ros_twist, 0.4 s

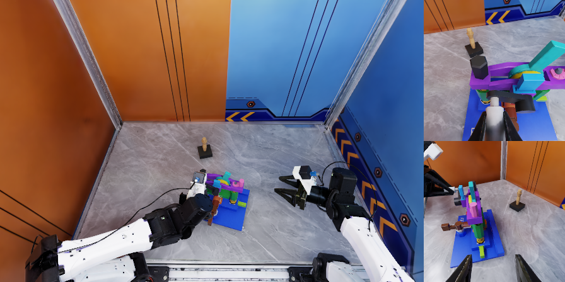R 247 -180 203, 46 85 -24, 88 -48 0, 46. L 228 90 184, 83 -24 -50, -28 -96 0, 19. Camera -135 49 872, 66 1 -75, 1 -100 -1

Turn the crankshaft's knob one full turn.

right_twist: {linear: {x: 0.000, y: 0.000, z: 0.000}, angular: {x: 0.00, y: 0.00, z: 0.00}}
right_gripper: {position: 0.045}
left_twist: {linear: {x: -0.032, y: -0.070, z: 0.007}, angular: {x: 0.04, y: 0.10, z: -0.08}}
left_gripper: {position: 0.000}
